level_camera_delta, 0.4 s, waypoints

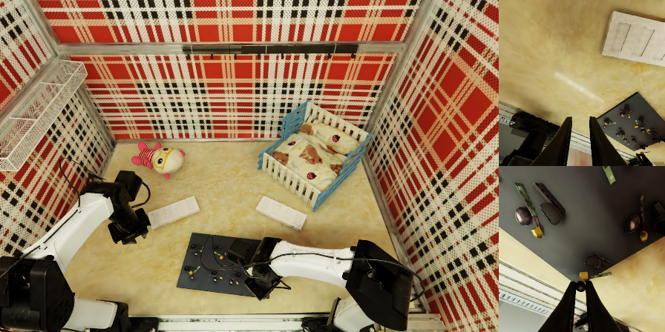R 41 847 229, 1 100 0, 72 0 69, 12. L -343 767 351, -1 100 0, 82 1 57, 23. Camera 885, 0 77 64, 100 0 0

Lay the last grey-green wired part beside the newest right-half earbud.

R498498500500473500495 L500500500500500500499
